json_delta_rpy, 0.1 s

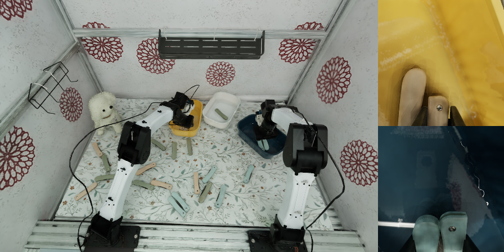R 450 -343 28, 16 -11 -98, 8 -99 12, 46. L 540 29 22, 33 -40 -85, -47 -86 22, 23. Camera -102 6 792, 63 3 -77, 3 -100 -1

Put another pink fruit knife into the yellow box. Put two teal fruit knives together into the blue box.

{"right": {"grip": 0.43}, "left": {"rotation": {"roll": 0.1, "pitch": 0.2, "yaw": 0.0}, "grip": 0.20}}
